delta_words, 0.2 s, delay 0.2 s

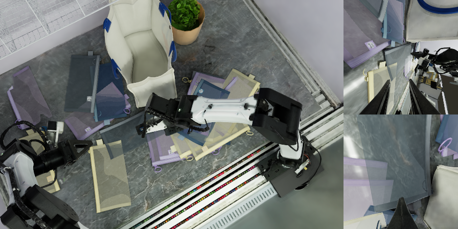R -33 989 236, -32 94 10, -35 -22 91, 0. L -278 928 139, 74 51 43, 49 -85 17, 38. Camera 1010, 0 97 26, 100 0 0

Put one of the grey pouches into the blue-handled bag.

R left 1 down 11 near 2 tipnear 1 tipright 1 L right 11 down 5 near 11 tipnear 4 tipright 5 open 1
